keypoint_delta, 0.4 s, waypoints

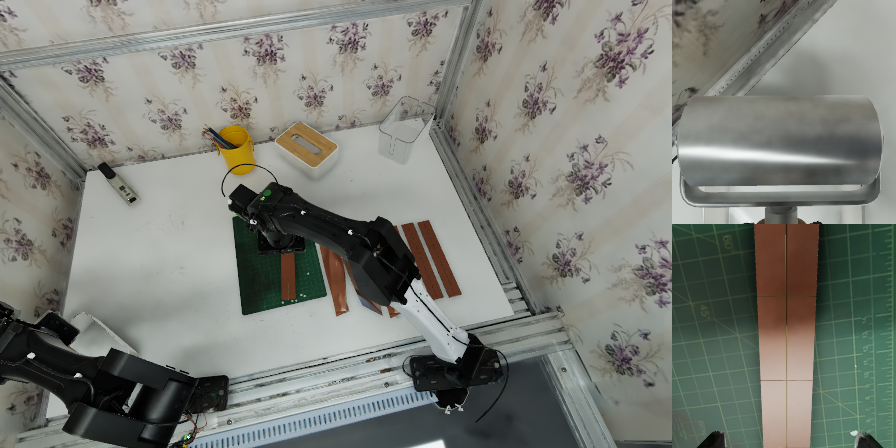R -138 804 399, -1 99 13, 100 -1 9, 57. L -580 741 161, -41 87 27, 55 1 83, 22. Camera 877, -1 86 51, 100 1 0

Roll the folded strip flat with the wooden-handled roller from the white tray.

R500501500497501498506500499 L500540500489501480514501517
